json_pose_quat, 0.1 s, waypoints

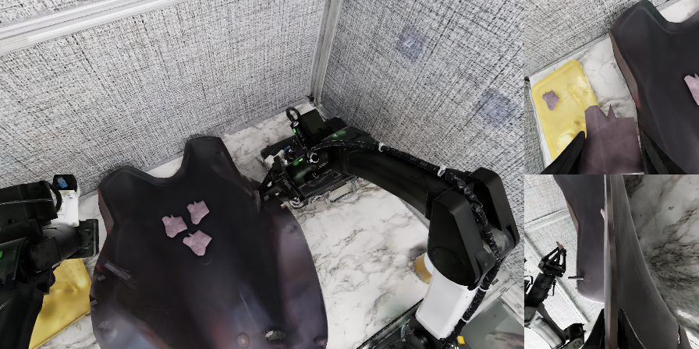R 414 -148 178, 16 87 -47, -47 -35 -81, 11. L 519 218 205, 56 5 -83, -33 -91 -27, 51. Camera 152 -2 752, 46 -27 -85, -51 -86 -1
{"right": {"position": [0.414, -0.148, 0.178], "rotation": [0.510, -0.821, 0.252, 0.058], "gripper": 0.011}, "left": {"position": [0.519, 0.218, 0.205], "rotation": [0.085, -0.934, 0.200, -0.283], "gripper": 0.051}}

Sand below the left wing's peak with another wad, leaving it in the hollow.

{"left": {"position": [0.490, 0.204, 0.234], "rotation": [0.093, -0.932, 0.193, -0.294], "gripper": 0.010}}
